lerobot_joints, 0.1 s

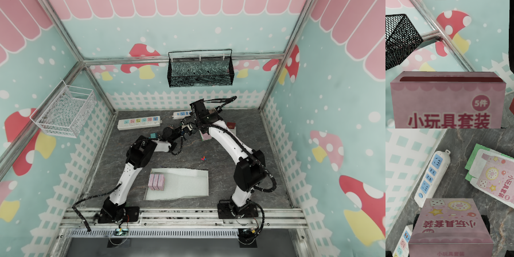R joints 28 96 91 -43 17 79, 422 -137 237, 69 3 -72, -61 -52 -60, 85. L joints -35 147 91 84 32 27, 459 -122 187, 32 -86 39, -60 -50 -62, 65. Camera -152 -93 922, 60 0 -80, -3 -100 -2
{"right_j1.pos": 27.9, "right_j2.pos": 96.0, "right_j3.pos": 90.7, "right_j4.pos": -43.4, "right_j5.pos": 17.0, "right_j6.pos": 79.2, "right_grip.pos": 91, "left_j1.pos": -35.2, "left_j2.pos": 147.4, "left_j3.pos": 91.0, "left_j4.pos": 83.9, "left_j5.pos": 31.6, "left_j6.pos": 27.2, "left_grip.pos": 70}

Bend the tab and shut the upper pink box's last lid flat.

{"right_j1.pos": 28.1, "right_j2.pos": 94.1, "right_j3.pos": 90.7, "right_j4.pos": -45.0, "right_j5.pos": 17.2, "right_j6.pos": 79.6, "right_grip.pos": 92, "left_j1.pos": -34.9, "left_j2.pos": 147.3, "left_j3.pos": 91.0, "left_j4.pos": 81.5, "left_j5.pos": 30.4, "left_j6.pos": 27.9, "left_grip.pos": 65}
